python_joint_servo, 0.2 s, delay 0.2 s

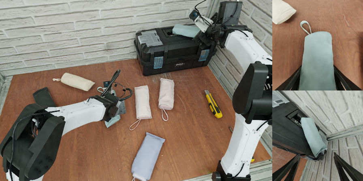R joints -16 116 109 -23 -6 -53, 581 -447 262, 86 -13 -50, 28 -70 66, 88. L joints -43 124 84 -21 -25 -36, 419 19 24, 60 2 -80, 1 -100 -1, 71. Camera -41 -1 701, 61 -13 -78, -21 -98 0
right.servo_j([-0.271, 2.022, 1.904, -0.398, -0.098, -0.923])
right.gripper.move(0.088)
left.servo_j([-0.743, 2.171, 1.466, -0.364, -0.433, -0.630])
left.gripper.move(0.071)

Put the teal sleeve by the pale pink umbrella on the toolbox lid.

right.servo_j([-0.227, 1.961, 1.796, -0.375, -0.061, -0.860])
left.servo_j([-0.743, 2.132, 1.511, -0.446, -0.433, -0.624])
left.gripper.move(0.072)
